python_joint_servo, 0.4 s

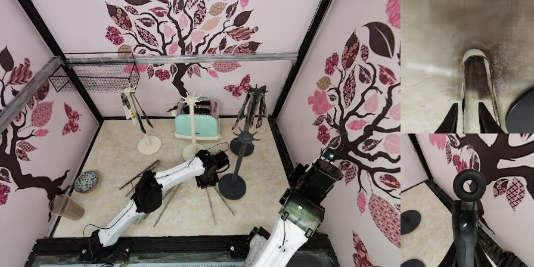R joints -43 43 66 -52 0 0, 174 -465 329, 64 -59 -48, -68 -74 0, 18. L joints -58 148 136 -77 1 -71, 267 -120 23, 1 -2 -100, 24 -97 2, 26. Camera -108 -95 883, 64 0 -77, -2 -100 -2
right.servo_j([-0.747, 0.751, 1.153, -0.915, 0.007, -0.001])
right.gripper.move(0.018)
left.servo_j([-1.005, 2.582, 2.379, -1.347, 0.016, -1.246])
left.gripper.move(0.026)

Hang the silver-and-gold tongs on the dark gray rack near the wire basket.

right.gripper.move(0.000)
left.servo_j([-1.006, 2.611, 2.374, -1.339, 0.018, -1.250])
left.gripper.move(0.000)
